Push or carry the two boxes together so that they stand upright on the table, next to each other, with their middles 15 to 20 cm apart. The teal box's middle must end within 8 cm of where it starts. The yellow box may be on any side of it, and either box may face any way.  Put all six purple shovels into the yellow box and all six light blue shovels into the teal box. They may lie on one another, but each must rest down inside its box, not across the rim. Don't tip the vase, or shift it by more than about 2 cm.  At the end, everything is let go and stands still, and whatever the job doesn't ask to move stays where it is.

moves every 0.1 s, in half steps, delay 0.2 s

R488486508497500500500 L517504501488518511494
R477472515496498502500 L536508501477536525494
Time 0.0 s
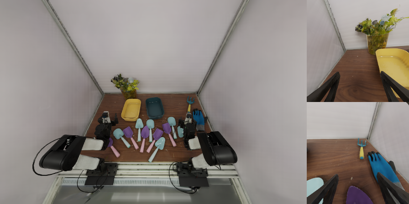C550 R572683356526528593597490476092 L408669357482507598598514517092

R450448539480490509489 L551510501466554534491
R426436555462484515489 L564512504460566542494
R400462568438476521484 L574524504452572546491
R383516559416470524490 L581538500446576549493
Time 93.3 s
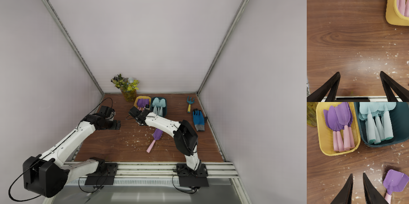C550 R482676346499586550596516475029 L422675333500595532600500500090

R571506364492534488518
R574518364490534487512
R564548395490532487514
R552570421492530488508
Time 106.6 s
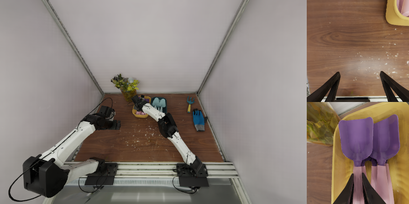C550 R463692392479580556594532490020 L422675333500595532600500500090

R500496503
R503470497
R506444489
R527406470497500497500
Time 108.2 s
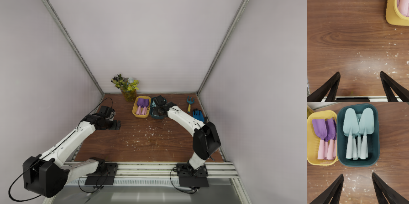C550 R511671361489588547598517492068 L422675333500595532600500500090

R636538395475484480509
R624536400474484481511
R612536406473484483507
R579534423475484487500
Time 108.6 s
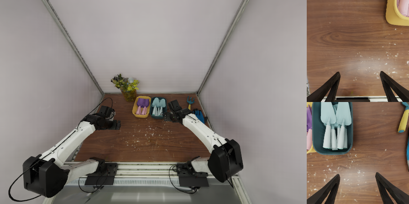C550 R535671348494590544599509494085 L422675333500595532600500500090

R558536434476484488500
R527534452478486492500
R508532465480490496500
R498528475483492499500
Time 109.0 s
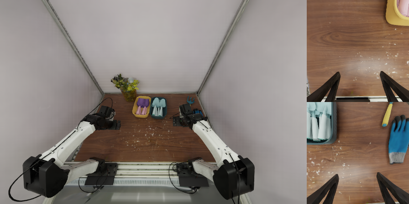C550 R552671338500592540600501497091 L422675333500595532600500500090

R497528479484496500500
R497528479484496500500
R497528479484498500500
R498528480484498500500
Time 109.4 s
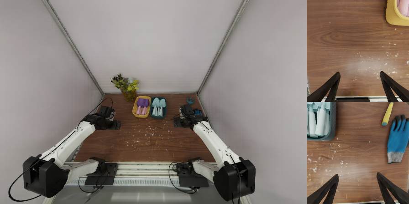C550 R553672337500592539600499500091 L422675333500595532600500500090

R498526480484498500500
R498526480484498500500
R498526480484500500500
R498526480486500501500
R498526480486500501500
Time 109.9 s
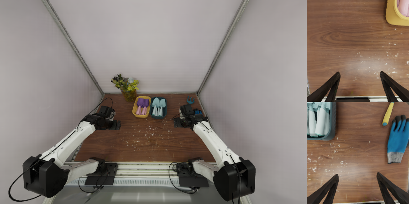C550 R553672337501592538600499501091 L422675333500595532600500500090

R498526480486500501500
R497526482486500501500
R497524482486500501500
R498522483486500501500
R497522485487500503500
R497520487489500501500
R497520487489500501500
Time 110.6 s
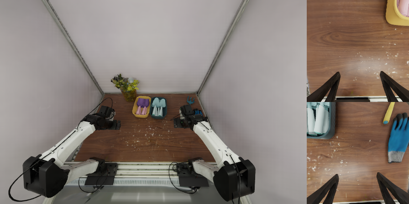C550 R553672336500593537600499501091 L422675333500595532600500500090

R497520487489500501500
R497520487489500501500
R497520487489500501500
R499520489489500501500
R499520489489500501500
R499518489490500500500
R499518489490500500500
R500518490490500500500
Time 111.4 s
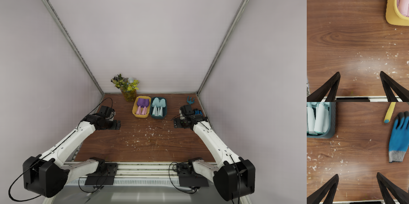C550 R553673335499593536600500501091 L422675333500595532600500500090

R499518492490500500500
R499516492490500500500
R499516492490500500500
R499516492492500501500
R498514493493500499500
R498514493493500499500
R498514493493500499500
R498514493493500499500
R498514493493500499500
R501514493493500499500
